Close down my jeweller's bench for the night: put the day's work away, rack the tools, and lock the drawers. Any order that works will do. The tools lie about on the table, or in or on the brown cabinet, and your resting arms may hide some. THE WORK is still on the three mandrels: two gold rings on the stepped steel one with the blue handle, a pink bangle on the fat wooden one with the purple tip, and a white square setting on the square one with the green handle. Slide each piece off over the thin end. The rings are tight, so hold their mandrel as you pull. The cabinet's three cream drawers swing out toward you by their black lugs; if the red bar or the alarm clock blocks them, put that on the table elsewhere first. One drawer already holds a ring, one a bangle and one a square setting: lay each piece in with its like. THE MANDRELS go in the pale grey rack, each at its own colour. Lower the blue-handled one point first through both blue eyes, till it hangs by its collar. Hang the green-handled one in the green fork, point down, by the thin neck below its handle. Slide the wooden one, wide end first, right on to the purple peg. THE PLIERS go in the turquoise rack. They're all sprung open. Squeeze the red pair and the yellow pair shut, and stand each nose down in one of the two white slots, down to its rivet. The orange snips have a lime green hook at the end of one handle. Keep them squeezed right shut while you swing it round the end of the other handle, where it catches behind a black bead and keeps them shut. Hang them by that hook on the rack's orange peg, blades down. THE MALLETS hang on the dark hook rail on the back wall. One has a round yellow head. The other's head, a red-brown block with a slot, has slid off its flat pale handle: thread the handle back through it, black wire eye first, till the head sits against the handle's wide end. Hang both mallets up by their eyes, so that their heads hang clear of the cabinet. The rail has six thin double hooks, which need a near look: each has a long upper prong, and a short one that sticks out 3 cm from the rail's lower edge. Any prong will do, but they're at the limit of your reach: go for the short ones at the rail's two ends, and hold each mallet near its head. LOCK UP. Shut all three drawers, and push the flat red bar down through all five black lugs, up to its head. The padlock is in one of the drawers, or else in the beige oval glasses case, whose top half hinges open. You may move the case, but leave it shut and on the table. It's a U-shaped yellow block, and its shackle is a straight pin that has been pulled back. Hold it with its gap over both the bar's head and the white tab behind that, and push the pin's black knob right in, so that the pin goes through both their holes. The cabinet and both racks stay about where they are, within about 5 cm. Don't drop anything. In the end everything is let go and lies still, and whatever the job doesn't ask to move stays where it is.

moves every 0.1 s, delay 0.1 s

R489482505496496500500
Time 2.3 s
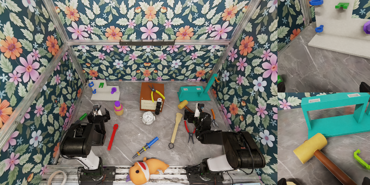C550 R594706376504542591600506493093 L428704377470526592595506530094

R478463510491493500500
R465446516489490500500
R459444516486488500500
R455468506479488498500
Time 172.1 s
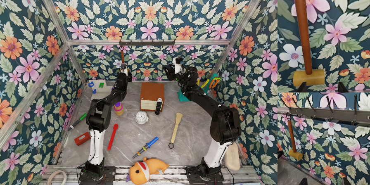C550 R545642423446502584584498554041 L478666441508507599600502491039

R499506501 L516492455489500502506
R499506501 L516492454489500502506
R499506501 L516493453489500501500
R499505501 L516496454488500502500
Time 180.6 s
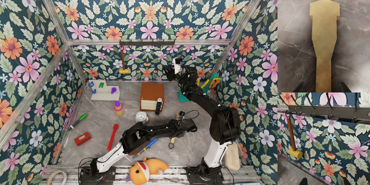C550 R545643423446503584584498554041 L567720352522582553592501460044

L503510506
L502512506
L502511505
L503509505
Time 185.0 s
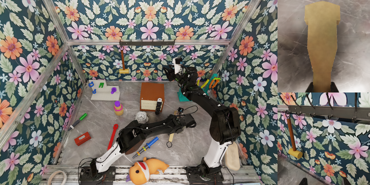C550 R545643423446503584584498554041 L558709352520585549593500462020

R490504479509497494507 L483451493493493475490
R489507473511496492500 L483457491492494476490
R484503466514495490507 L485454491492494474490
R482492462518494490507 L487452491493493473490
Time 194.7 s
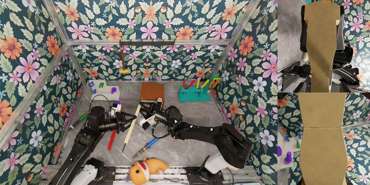C550 R499657356412488546518402509045 L495652331593521530519402512044

L477494490
L485492489502503500500
L491493487502505500500
L492495488502505501500
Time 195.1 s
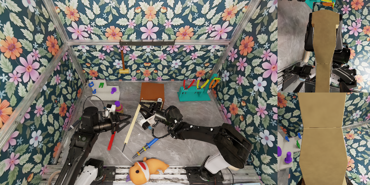C550 R499657356412488546518402510045 L489650330592521533518402513044

L490495490502504501500
L491495490503504500500
L492495490502504500500
L493496490502504500500
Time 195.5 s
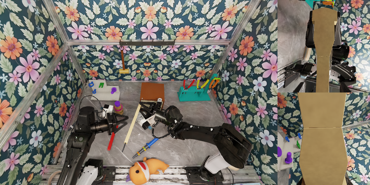C550 R499657356412488546518402510045 L485650329592522533519403513044

L493494491502504500500
L495495492502504500500
L497497493502504500500
L500498494502503499500
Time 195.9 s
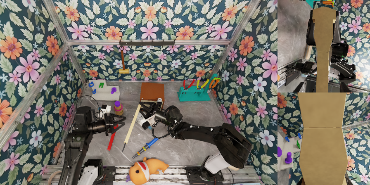C550 R499657356412488546518402510045 L483649328592522532519403512044

L501498495502503499500
L501497496502502499500
L501498497
L500498498
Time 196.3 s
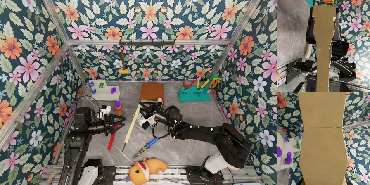C550 R499657356412488546519402510045 L483649327593521531519402511044

hold
hold
hold
hold
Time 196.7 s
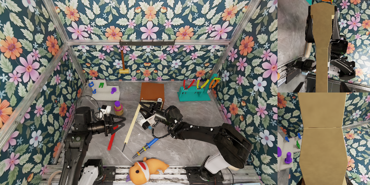C550 R499657356412488546519402510045 L483648326593521530519402510044

R501485499 L493508502502498506505
R501470499 L485515504504495512505
R501467499 L484515505504494513500
R502476498 L481521505504494518505
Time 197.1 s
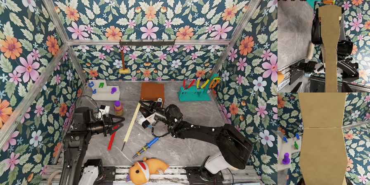C550 R499649356412485545521402508045 L480650327590525534524403507048

R502495498498500498490 L478526505504494521505
R500511500495500496490 L473530506505494525507
R500513500495500496490 L471533506504495528505
R500510500496500497490 L472533504503497529507
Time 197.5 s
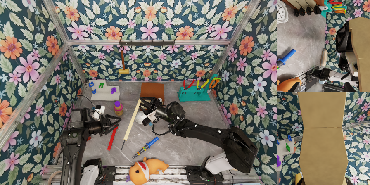C550 R499646356412484545521403508045 L473657330582540542542409504057

R501508500497500497490 L472532504503499530505
R501507499498500498490 L471531503502501530500
R501504499 L470531504500502531500
R501502499 L470530504499503531500
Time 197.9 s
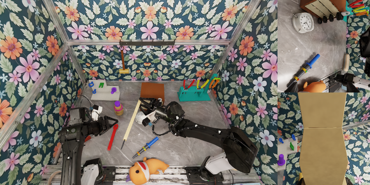C550 R499648356412487546519402510045 L466665331569558544564423501061

R502501499 L470530503498505531500
R502500499 L470529502498506530500
R501500499 L470527502497508530500
R501502499 L470526502496509529500
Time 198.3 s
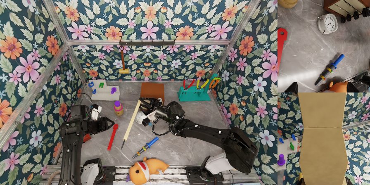C550 R499647356412487546519402510045 L458673333553575540582443497061

R500503500 L470525502495510529500
R500502500 L471525501494512528500
L471524500493513527500
L471523501492514526500
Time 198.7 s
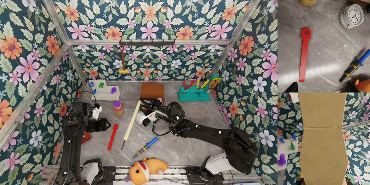C550 R500648355412488546519402510045 L451681335538587531593464490061

L471522500491514526500
L472521500491515525500
L472520499490516525500
L472520499489517524500
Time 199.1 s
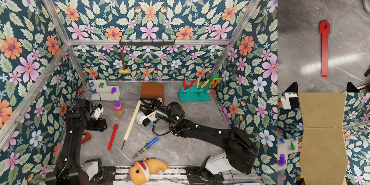C550 R500648355412488546519402510045 L444687336522595520596483478061

L472519500488517523500
L472519499487518522500
L473518500487518521500
L473517500487519521500
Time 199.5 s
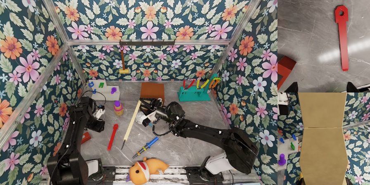C550 R500648355412488546519402510045 L437694337506600507593497463061

L473516501487519520500
L473515501486519519500
L473514501485519518500
L474514501484520518500
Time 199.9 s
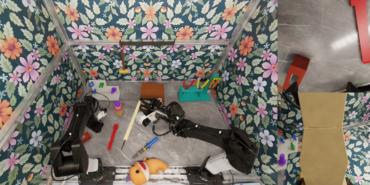C550 R500648355412488546519402510045 L430699337492600495584504446061

L474514500483520517500
L480508499488515513500
L481507499488514512500
L483505499489513511500
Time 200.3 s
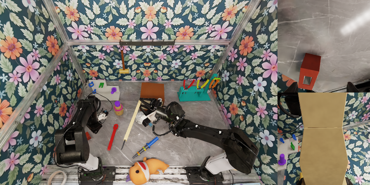C550 R500648355412488546519402510045 L425703338480597486574505433061

L483507499488513511500
L487505497490510509500
L488503497491509508500
L489502497491508508500
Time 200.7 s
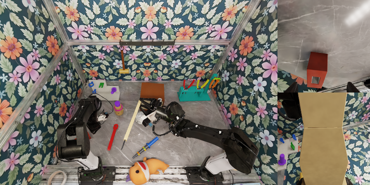C550 R500648355412488546519402510045 L422706339473595481567504426061

L488504497490508508500
L488505497489509508500
L488505497489509508500
L490502497491507507500
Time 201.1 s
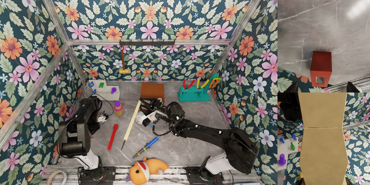C550 R500648355412488546519402510045 L419708339469592477561501421061

L493500497493505507500
L495498496495503506500
L496498496495502505500
L496498496495502505500
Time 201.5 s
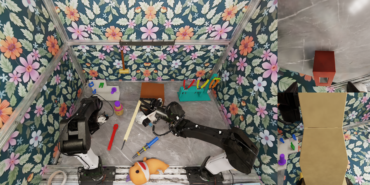C550 R500648355412488546519402510045 L418708339466591476559501419061

L496498496496501504500
L497499495496501504500
L498499494496500502500
L499499495497500501500
